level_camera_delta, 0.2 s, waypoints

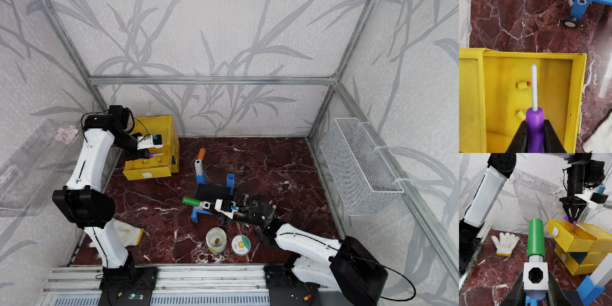R -70 654 299, -98 -1 21, 21 -28 94, 22. L -334 644 517, 27 93 25, 20 21 -96, 16. Camera 903, 1 77 64, 100 -1 0

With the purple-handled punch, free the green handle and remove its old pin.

R502496503507506501490 L486512507497504507484
